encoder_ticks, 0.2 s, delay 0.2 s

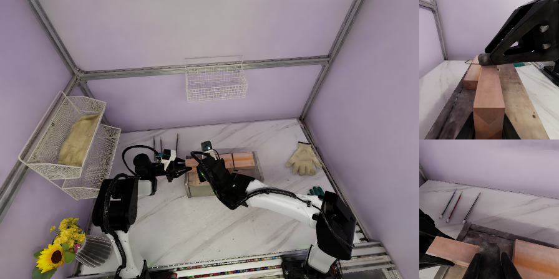R joints 53 102 78 -7 33 18, 375 51 229, 87 25 -43, 28 -96 1, 22. L joints -3 118 54 70 85 -5, 384 121 176, 4 -100 0, -100 -4 -1, 21. Camera -50 55 882, 63 -4 -78, -8 -100 -2
2646,3207,2937,1970,2428,2251,22,2017,3392,2664,2839,3018,1989,21

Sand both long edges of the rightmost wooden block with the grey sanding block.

2639,3207,2943,1954,2432,2256,0,2014,3394,2667,2827,3022,1984,0
